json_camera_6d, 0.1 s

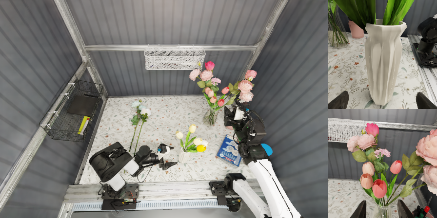R 345 -4 697, -7 -76 64, 100 -9 0, 40. L 55 274 784, 98 -5 21, 18 75 -64, 85. Camera 891, 0 -63 -78
{"right": {"position": [0.345, -0.004, 0.697], "rotation": [-0.055, -0.641, -0.766, 0.996, -0.087, 0.001], "gripper": 0.040}, "left": {"position": [0.055, 0.274, 0.784], "rotation": [0.129, -0.660, -0.740, 0.178, 0.750, -0.637], "gripper": 0.085}}

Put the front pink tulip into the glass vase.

{"done": true}
